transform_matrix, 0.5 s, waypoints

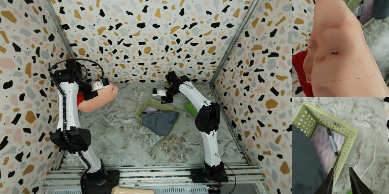R 446 -70 141, 14 39 -91, 99 -12 9, 36. L 371 324 309, 41 -25 -88, -88 -36 -31, 4. Camera -125 62 875, 64 -2 -77, -2 -100 0
right matrix: 0.075 0.988 0.136 0.446 0.914 -0.122 0.387 -0.070 0.399 0.095 -0.912 0.141; gripper: 0.036
left matrix: 0.235 -0.880 0.413 0.371 -0.900 -0.358 -0.250 0.324 0.368 -0.313 -0.876 0.309; gripper: 0.004

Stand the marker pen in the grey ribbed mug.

right matrix: -0.125 0.990 0.065 0.432 0.927 0.093 0.364 -0.014 0.354 0.106 -0.929 0.134
left matrix: 0.234 -0.880 0.413 0.371 -0.900 -0.356 -0.251 0.324 0.368 -0.313 -0.876 0.309; gripper: 0.000
